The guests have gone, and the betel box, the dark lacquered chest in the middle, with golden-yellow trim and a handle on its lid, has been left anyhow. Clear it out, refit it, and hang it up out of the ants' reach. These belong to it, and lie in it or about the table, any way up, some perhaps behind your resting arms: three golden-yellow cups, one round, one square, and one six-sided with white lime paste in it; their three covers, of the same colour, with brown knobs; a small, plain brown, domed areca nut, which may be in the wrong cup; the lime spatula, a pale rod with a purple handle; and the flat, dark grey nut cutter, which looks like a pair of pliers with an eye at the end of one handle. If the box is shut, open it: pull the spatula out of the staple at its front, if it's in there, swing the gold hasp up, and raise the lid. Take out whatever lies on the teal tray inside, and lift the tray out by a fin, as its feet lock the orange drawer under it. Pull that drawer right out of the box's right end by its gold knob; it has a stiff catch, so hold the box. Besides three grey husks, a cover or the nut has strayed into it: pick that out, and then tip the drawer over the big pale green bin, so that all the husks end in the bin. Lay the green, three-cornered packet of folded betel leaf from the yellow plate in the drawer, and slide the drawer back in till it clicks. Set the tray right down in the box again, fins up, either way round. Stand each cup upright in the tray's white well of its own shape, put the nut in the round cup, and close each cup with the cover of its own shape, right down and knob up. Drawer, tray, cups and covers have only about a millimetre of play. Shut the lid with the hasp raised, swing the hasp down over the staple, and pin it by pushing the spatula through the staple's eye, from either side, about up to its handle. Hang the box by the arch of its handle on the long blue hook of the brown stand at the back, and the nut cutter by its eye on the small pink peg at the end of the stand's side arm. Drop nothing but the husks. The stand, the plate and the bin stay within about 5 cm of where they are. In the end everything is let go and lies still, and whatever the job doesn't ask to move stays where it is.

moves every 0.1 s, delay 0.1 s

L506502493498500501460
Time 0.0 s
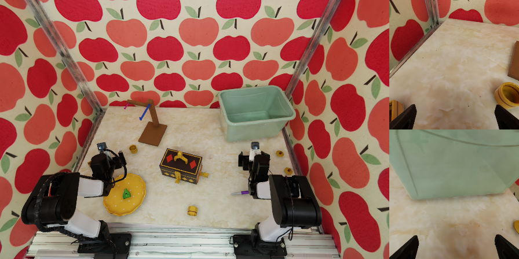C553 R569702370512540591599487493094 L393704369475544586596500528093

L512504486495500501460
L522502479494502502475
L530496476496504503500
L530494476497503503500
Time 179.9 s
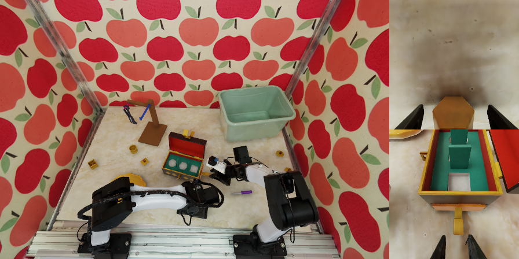C553 R517709344427565519527502596028 L497719305501600509599500485075

L500500500500500500460
L500500500500500500460
L500500500500500500460
L500500500500500500460
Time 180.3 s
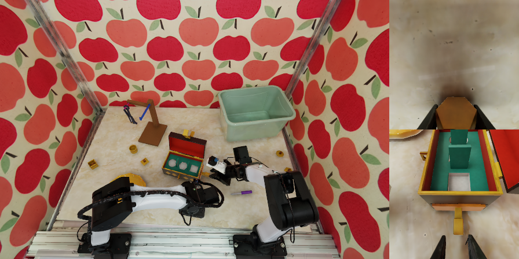C553 R517709344427565519527502596028 L497719305501600510599500485042

L500500500500500500460
L497489502
L494479503500501498490
L483479506
L477479508
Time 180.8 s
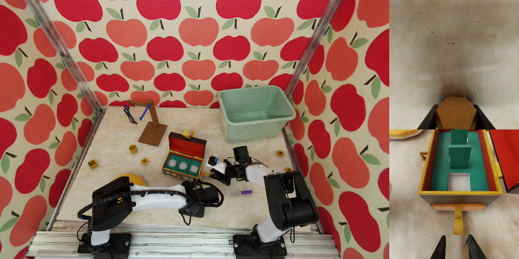C553 R517709344427565519527502596028 L496719305501600509599501485042

L475482506501500497490
L481486505501500497490
L491489502501501497490
L497493503501501496490
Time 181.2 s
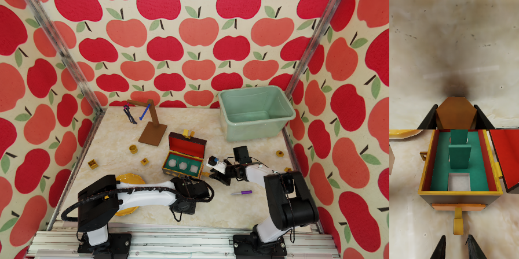C553 R517709344427565519527502596028 L486717307499600509599503486042

L500495503501501496490
L499496502501500496490
L500495502501500495490
L503493502502500495490
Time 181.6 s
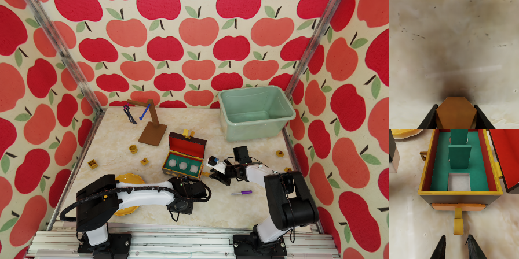C553 R517709344427565519527502596028 L484719307498600509599503485042

L503493502501500495490
L503495501501500497490
L502496500
L502496500
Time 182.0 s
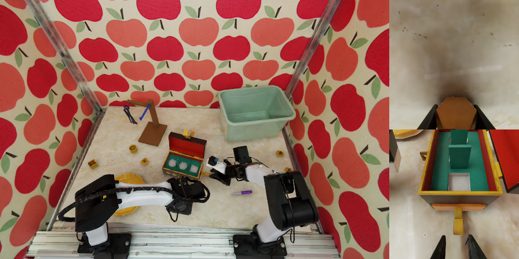C553 R517709344427565519527502596028 L483719308499600509599503485042

L502496500
L502496500
L502496500
L502496500
L502496500
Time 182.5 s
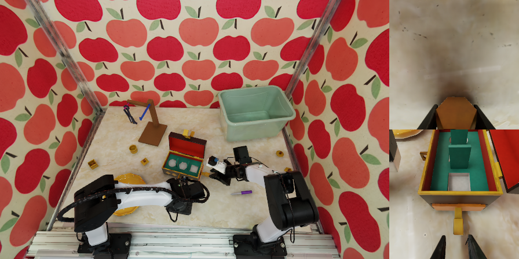C553 R517709344427565519527502596028 L483719308500600509599502485042

L502496500
L502496500
L502496500
L501497500
L501498500
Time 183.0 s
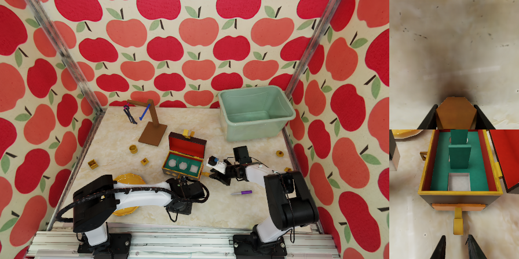C553 R517709344427565519527502596028 L484719308501600510599501485042

hold
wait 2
L498489495495499501490
L495478489491498501490
L497470485484494500490
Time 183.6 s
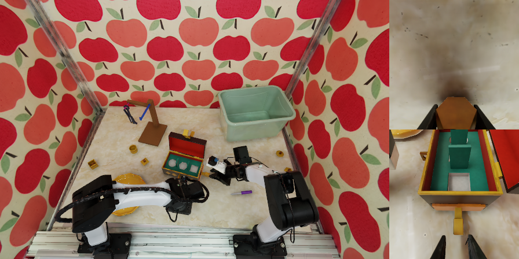C553 R517709344427565519527502596028 L483718307500600509599502485041

L501467484479491498490
L503469483475488497490
L502473479472487497490
R500495486498499500529 L502474477472487497490
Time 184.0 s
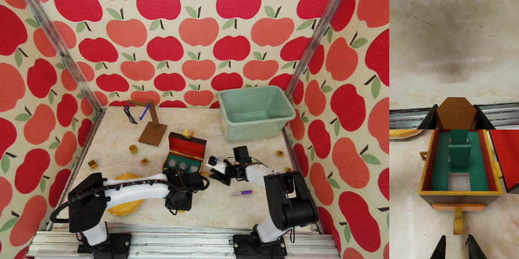C553 R517709344427565519527502596028 L485707305505599491600495495041

R500490472495497500529 L503473477471486497490
R500482461494496500516 L504476480474487497490
R500478455494495500500 L505479482477489498490
R499478452494494501500 L505482483478490498490
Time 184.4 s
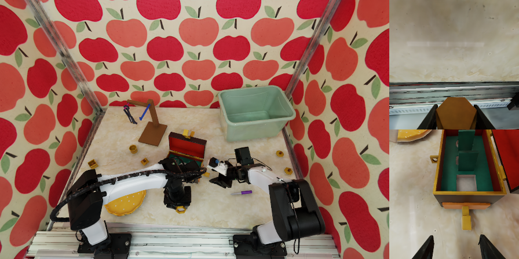C553 R517704339427565519527502596057 L485700302510596474599491507041

R498486458493495501500 L504487485482492499490
R499486458493495500500 L505487487482492499490
R499484457494495499500 L505486488481491499490
R500480455495495498500 L507484489480491499490
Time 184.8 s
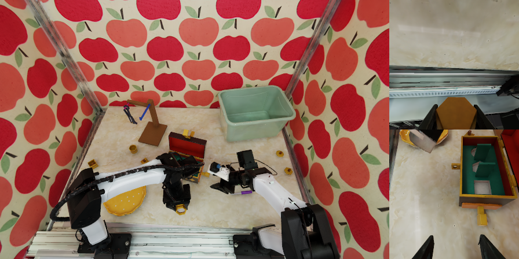C553 R517697329426565516523502597057 L486696300515591463598490516042

R499478454498496497500 L508483491479489498490
R499480455498497494500 L509483491478489498490
R501488465498499494500 L507487491481491498490
R504494473499504488500 L507491494485493499490
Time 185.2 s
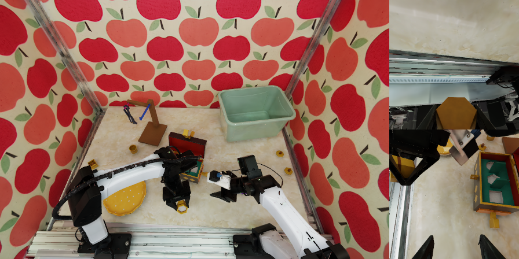C553 R515687317425565514516497599057 L487691300523585453596489526042

R506496480502509483500 L506494497488494500490
R501495479506510479500 L506496497490495500490
R500492482509512478500 L505498497492496500490
R498495485511512478500 L504499496492497501490
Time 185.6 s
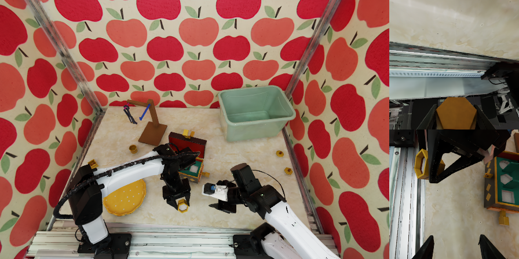C553 R513684306434573516512490599057 L488689300526582450595489530042

R498497487512513477500 L504500495493498501490
R496497489513513477500 L504500495493498501490
R495496490514513478500 L504500496493498501490
R493494492516513479500 L503500496494498501490
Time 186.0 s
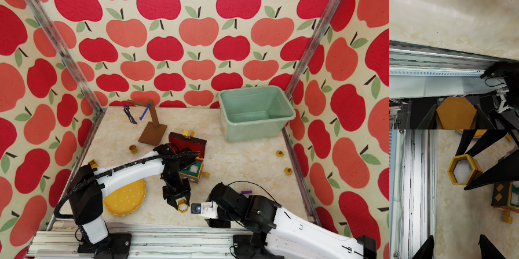C553 R508683295451584521504478597057 L488689300526582448594489531042

R492493491517511480500 L502500497495499500490
R490490493519509482500 L501499498
R488489494520507483500
R487487500521505486500
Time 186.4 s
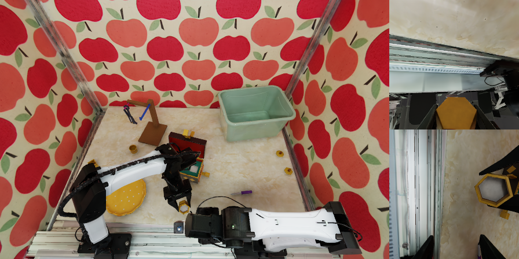C553 R503684286472591531496467594057 L489689299527579445594491533042

R485487503522502487500
R481487510524499492500
R478486513524497495500
R483487515520498498500
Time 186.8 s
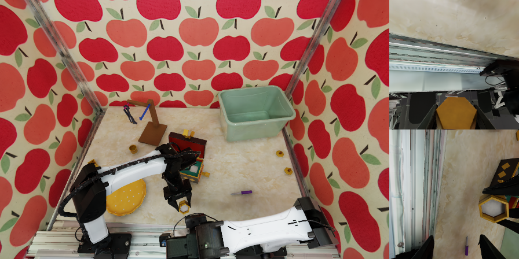C553 R496682284482588545487453587057 L489688299527579444594491533042

R485486519520496498500
R487486521521494498500
R487486521520494498500
R487487520519494498500
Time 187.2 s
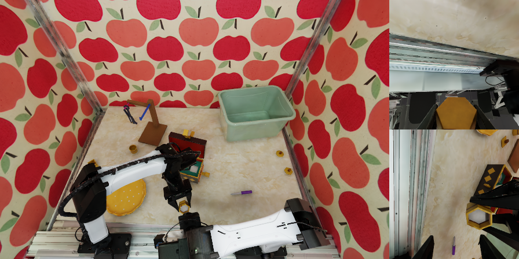C553 R492681287483581556482442579057 L489689299527579444594492533042

R489489518518495498500
R490489517517495498500
R491491517516496498500
R493492515514497498500
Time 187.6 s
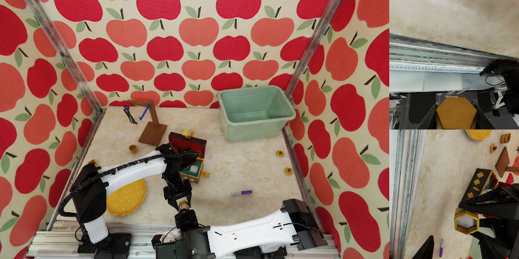C553 R490680290481575563475434571057 L489689299527579444594492533042

R497496513512498496500
R501500513511498494500
R502500512510499495500
R502499511509500496500
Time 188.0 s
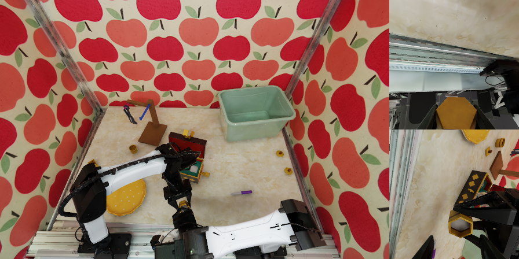C553 R489679291481573566471432567057 L489689299527579444594492533042

R502499510508500497500
R501499509507501498500
R501499509507501498500
R502499509507501499500
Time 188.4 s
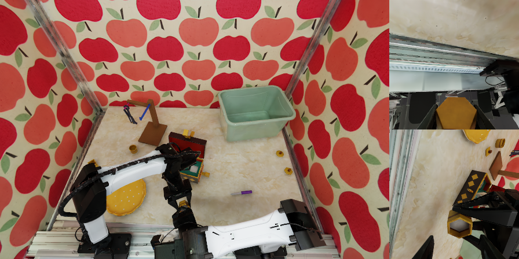C553 R489679292481572567469431566057 L489689299527579444594492533042

R502499507506501499500
R501498505505501499500
R500498503503501500500
R500499502
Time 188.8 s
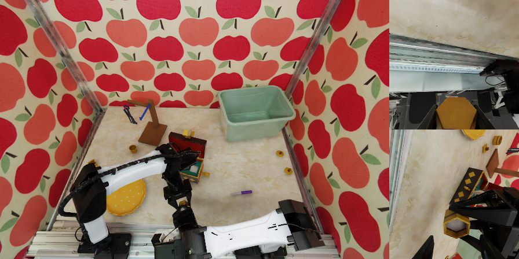C553 R489679294482569570469428562057 L489689299527579444594491533042

hold
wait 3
R498501500500501502500
R496502501
R495506505
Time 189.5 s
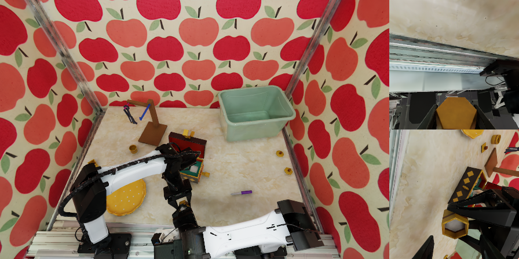C553 R489679294483568571469427561057 L489689299527579444594491533042

R495510508
R496510507
R496509505
R496508504
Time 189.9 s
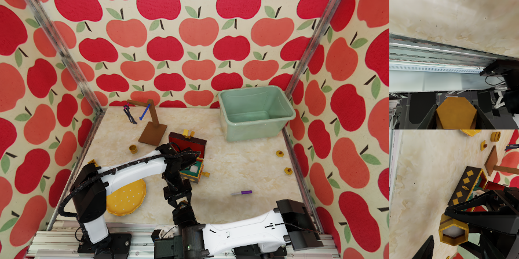C553 R488681297483568572472427562057 L489689299527579444594491533042

R497509506500499500500
R497509506
R498508505500499499500
R499507504500499498500
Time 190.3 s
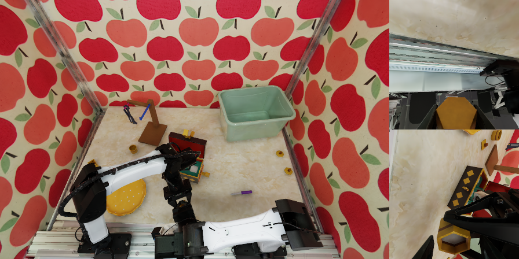C553 R488683299483567572472427562057 L489689299527579444594491533042

R500507502
R500506501
R499505499
R499504499
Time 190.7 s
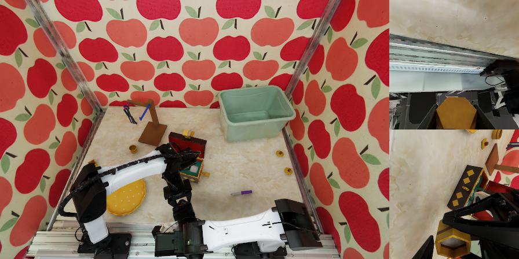C553 R488683300484567572472427562057 L489689299527579444594491533042

R499504499
R499504499
R500504499
R500503499
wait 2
